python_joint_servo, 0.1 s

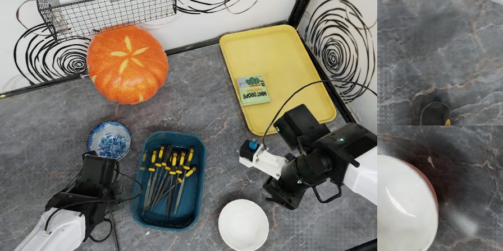R joints 10 80 57 -65 -18 -23, 220 -213 121, -1 31 -95, 55 -79 -26, 25. L joints -27 109 61 -26 -8 -26, 354 151 15, 32 1 -95, 0 -100 -1, 14. Camera 148 -3 754, 41 -13 -90, -31 -95 0
right.servo_j([0.176, 1.389, 0.991, -1.129, -0.306, -0.410])
right.gripper.move(0.025)
left.servo_j([-0.469, 1.901, 1.069, -0.457, -0.145, -0.460])
left.gripper.move(0.014)

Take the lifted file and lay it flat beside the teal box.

right.gripper.move(0.026)
left.servo_j([-0.468, 1.891, 1.085, -0.491, -0.140, -0.460])
left.gripper.move(0.029)
